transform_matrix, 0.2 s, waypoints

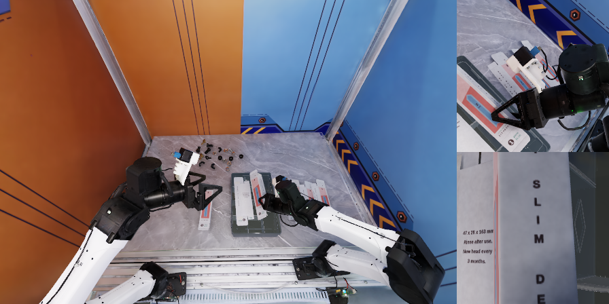R 250 -136 97, 58 41 -70, -6 -84 -54, 41. L 187 74 376, 37 -86 -36, -75 -50 43, 95. Camera -123 35 847, 67 -4 -74, -10 -99 -3
right matrix: 0.811 -0.058 0.582 0.250 -0.356 -0.838 0.413 -0.136 0.464 -0.543 -0.700 0.097; gripper: 0.041
left matrix: 0.546 -0.751 0.372 0.187 -0.109 -0.504 -0.857 0.074 0.831 0.427 -0.357 0.376; gripper: 0.095

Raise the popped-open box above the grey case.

right matrix: 0.833 -0.021 0.552 0.246 -0.388 -0.734 0.557 -0.144 0.393 -0.679 -0.620 0.107
left matrix: 0.547 -0.751 0.371 0.187 -0.109 -0.503 -0.857 0.075 0.830 0.428 -0.357 0.377
